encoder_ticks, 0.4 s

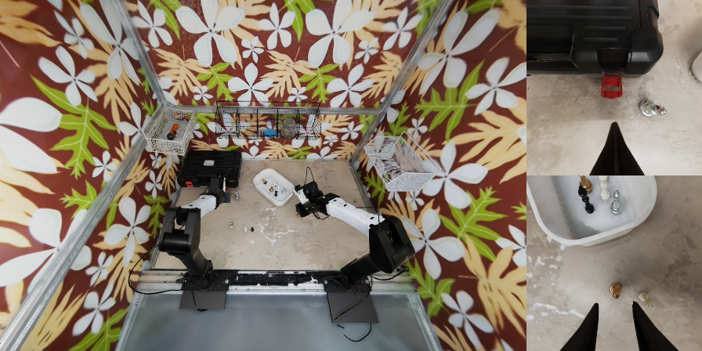R joints 27 89 57 -32 1 0, 318 -140 83, 37 18 -91, 45 -89 0, 45. L joints -5 96 52 -9 -3 -4, 410 280 64, 60 0 -80, 0 -100 0, 0. Camera -116 66 895, 63 -1 -78, 0 -100 1
2352,3065,2691,1681,2054,2048,45,1993,3140,2639,1946,2009,2000,0

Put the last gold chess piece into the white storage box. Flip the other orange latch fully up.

2345,2993,2631,1698,2054,2046,46,1995,3140,2638,1946,2009,2000,0
